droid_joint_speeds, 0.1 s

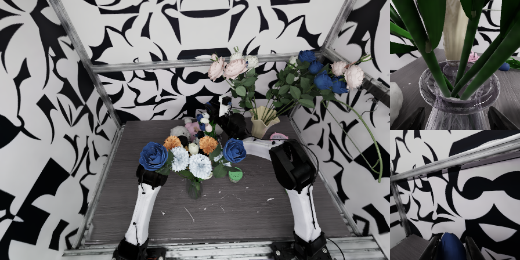R joints 27 127 87 52 -6 11, 567 -8 284, 84 51 20, 54 -83 -16, 25. L joints -20 143 80 66 54 -3, 473 -29 96, 24 -97 -1, -97 -24 2, 66. Camera -75 68 824, 67 0 -74, -4 -100 -3

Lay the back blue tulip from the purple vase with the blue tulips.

[0.00, 0.00, 0.01, -0.01, 0.00, -0.01, 0.80, 0.00, 0.00, 0.00, 0.00, 0.00, 0.00, 0.32]
